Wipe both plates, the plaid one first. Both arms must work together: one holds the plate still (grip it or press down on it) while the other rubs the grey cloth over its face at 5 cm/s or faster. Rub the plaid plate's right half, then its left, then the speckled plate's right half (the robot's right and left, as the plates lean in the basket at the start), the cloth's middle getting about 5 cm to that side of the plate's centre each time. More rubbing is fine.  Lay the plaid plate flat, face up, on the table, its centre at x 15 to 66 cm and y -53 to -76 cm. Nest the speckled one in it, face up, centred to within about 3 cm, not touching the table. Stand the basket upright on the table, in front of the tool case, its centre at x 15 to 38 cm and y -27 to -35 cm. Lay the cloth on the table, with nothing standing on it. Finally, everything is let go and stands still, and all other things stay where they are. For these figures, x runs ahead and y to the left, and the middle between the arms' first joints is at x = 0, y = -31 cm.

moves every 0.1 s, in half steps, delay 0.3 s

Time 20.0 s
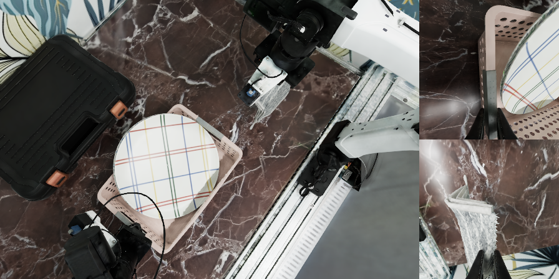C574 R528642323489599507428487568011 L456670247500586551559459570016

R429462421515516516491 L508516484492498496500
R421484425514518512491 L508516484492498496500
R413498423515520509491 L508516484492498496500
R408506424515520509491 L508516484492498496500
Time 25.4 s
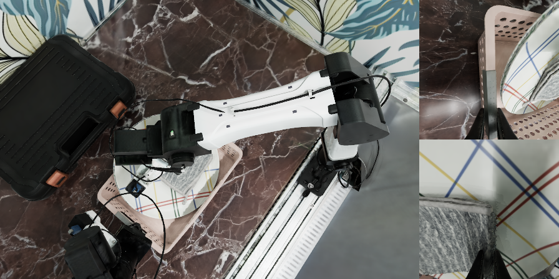C574 R471664291475595521425468558011 L456670247500586551559459569016

L508516484492498496500
L508516484492498496500
L508516484492498496500
R504476505 L508516484492498496500
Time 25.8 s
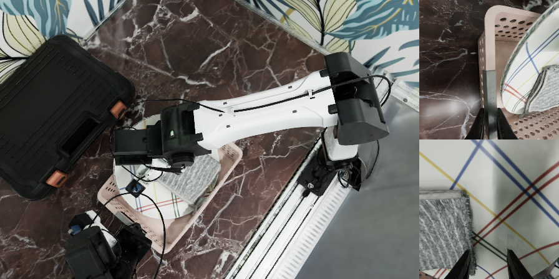C574 R471664291475595521425468558040 L456670247500586551559459569016

R506450508 L508516484492498496500
R512434521481506505500 L508516484492498496500
R519430531462510509500 L508516484492498496500
R529436544438514515500 L508516484492498496500
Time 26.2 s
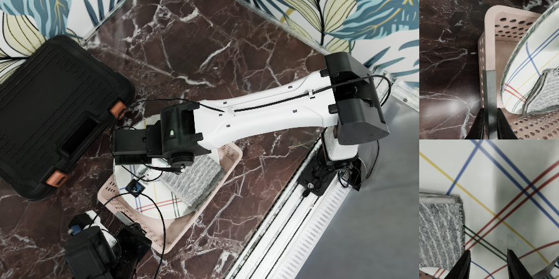C574 R470663291475595521425467558040 L456670247500586551559459569016

R529430541422516523500 L508516484492498496500
R519434528410514527475 L508516484492498496500
R514448515404512529475 L508516484492498496500
R498464501399510530485 L508516484492498496500
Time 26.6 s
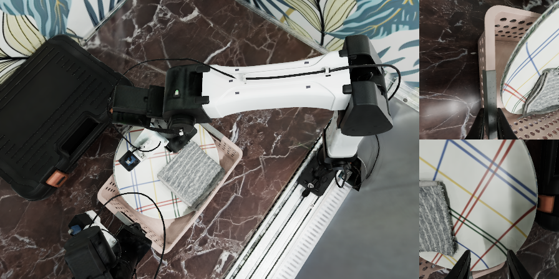C574 R471655300471596506433475570040 L456670247500586551559459569016

R488468494396508533500 L508516484492498496500
R472470494396510535500 L508516484492498496500
R462480494396510535500 L508516484492498496500
R458496485408510528500 L508516484492498496500
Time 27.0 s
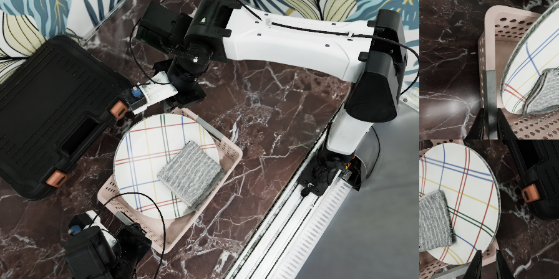C574 R473648311456585472446500584015 L456670247500586551559459569016

R456500476421508526500 L508516484492498496500
R454508460445502520500 L508516484492498496500
R456516453465500517500 L508516484492498496500
R470524458480498510500 L508516484492498496500
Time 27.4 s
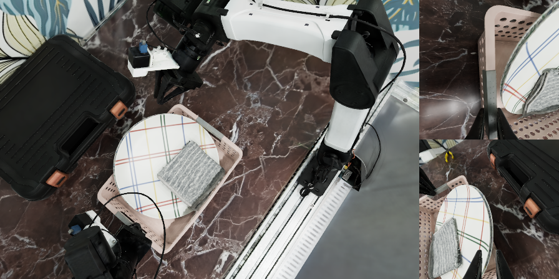C574 R468649314441559445453530583015 L456670247500586551559459569016

R482528461488496507500 L508516484492498496500
R491518472491496505500 L508516484492498496500
R495508481491496505500 L508516484492498496500
R498502481492496503500 L508516484492498496500
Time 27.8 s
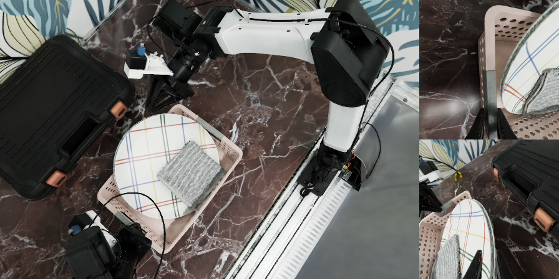C574 R463653311437547438453540579015 L456670247500586551559459569016

R501502479491496502500 L508516484492498496500
R504504479493496501500 L508516484492498496500
R506506478492496499500 L508516484492498496500
R505502481494496499500 L508516484492498496500
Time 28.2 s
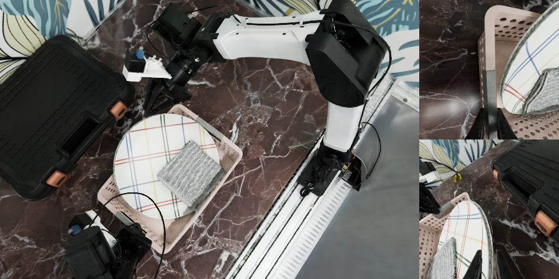C574 R461654310435545438452539579015 L456670247500586551559459569016

R501498489 L508516484492498496500
R501496494 L508516484492498496500
L508516484492498496500
L508516484492498496500
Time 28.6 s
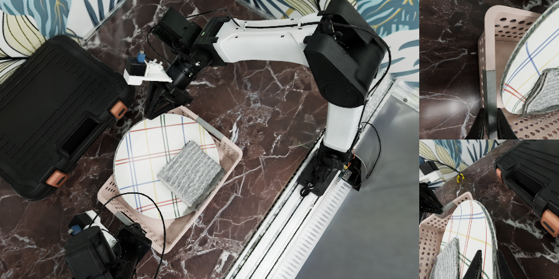C574 R462655308436543436452542577015 L456670247500586551559459569016

L508516484492498496500
L508516484492498496500
L508516484492498496500
R500500503 L508516484492498496500
R499504506 L508516484492498496500
R501510504 L508516484492498496500
R503516500 L508516484492498496500
R504522499 L508516484492498496500
R505526496 L508516484492498496500
R500516500 L508516484492498496500
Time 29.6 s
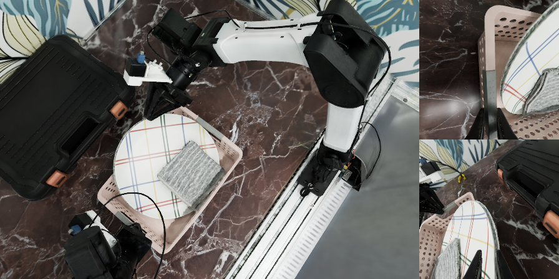C574 R462655307436543436451542576015 L456670247500586551559459569016

R503516500 L508516484492498496500
R503512500 L508516484492498496500
R503512500 L508516484492498496500
R505508496 L508516484492498496500
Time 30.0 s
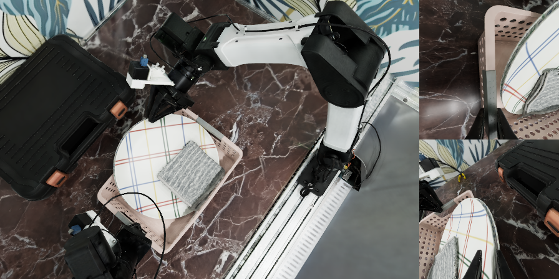C574 R462657307436542435450541576015 L456670247500586551559459569016

R508506494502502499500 L508516484492498496500
R511500491503500500500 L508516484494498495500
R514496489 L508516484494496495500
R516488488494498495500 L506514485494496495500
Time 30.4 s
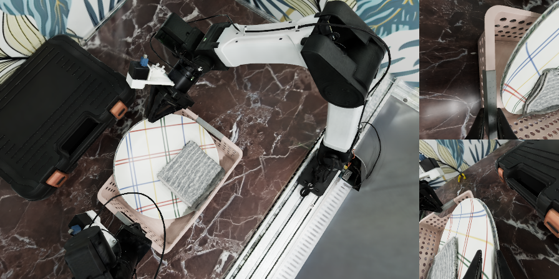C574 R462657307436541436450541576015 L456670247500586551559459569016

R518482484485496491500 L508514484492498496500
R520482480471498482500 L506514485494496495500
R522480476459498473500 L507514487494498495500
R522484473454494473500 L506516485494496495500
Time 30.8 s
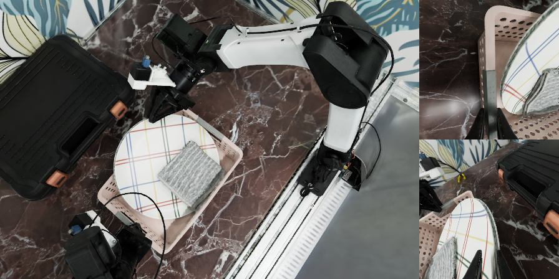C574 R463657307435541436449539577015 L456670247500586551559459569016

R518492474454490473500 L507516487492496493500
R514498479464492480500 L507514487492496493500
R515502483472494484500 L507514487492496493500
R516496485479496489500 L507514487492496493500
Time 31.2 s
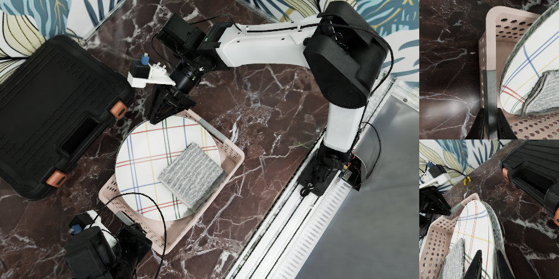C574 R464655305438538431452550572015 L456670247501586551560459569016

R513494487483496491500 L506514485492494493500
R513496490485496491500 L506514485492494493500
R511498491485498491500 L506514485492494493500
R508498494489498493500 L506516485492494493500
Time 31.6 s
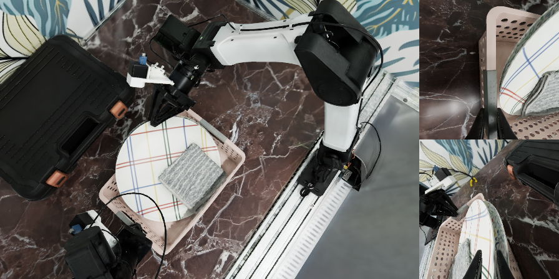C574 R464656304441535427453558566015 L456670247501586551560459568016

R503498498493498498500 L506514485492494493500
L506516485492494493500
L506516485492494493500
L506514485492494493500
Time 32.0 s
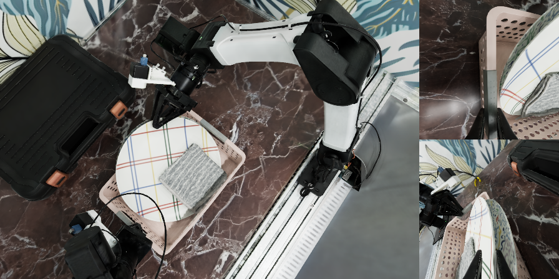C574 R466656302443533425454564562015 L456670247501586551560459568016

R497498502 L506516485492494493500
R497498502 L506516485492494493500
R497498502 L506514485492494493500
R497498502 L506516485492494493500
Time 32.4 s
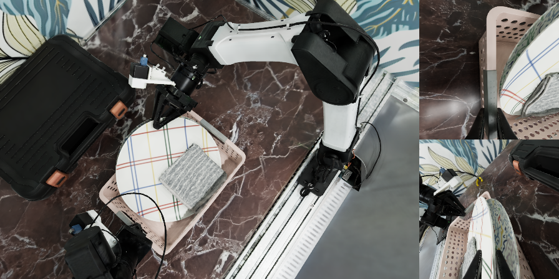C574 R466656302443532424455565561015 L456670247501586551560459568016

R497498502 L506514485492494493500
R497498502 L506516485492494493500
R497498502503500500486 L506516485492494493500
R497498502503502500486 L506516485492494493500
L506514485491494495500
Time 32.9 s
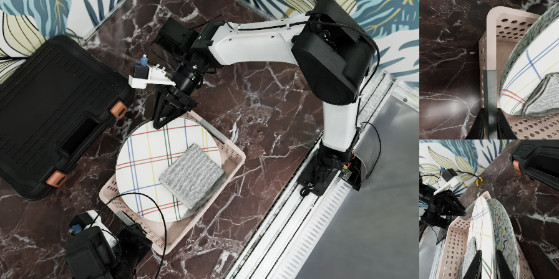C574 R466656302444532424454565561015 L456670247501586551560459568016

L506516485491494495500
R503504500 L506514485492494493500
R503504500 L506516485492494493500
R503504500 L506514485492494493514
